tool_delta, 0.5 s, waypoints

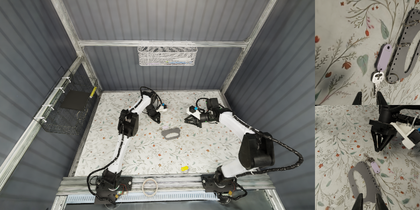R 191 703 441, -85 51 13, 16 1 99, 15. L 12 833 512, 42 86 -29, 49 -48 -72, 20. Camera 876, 1 78 63, 100 -1 0

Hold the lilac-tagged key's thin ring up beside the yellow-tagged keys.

R500500500500500500499 L495508504494498499499
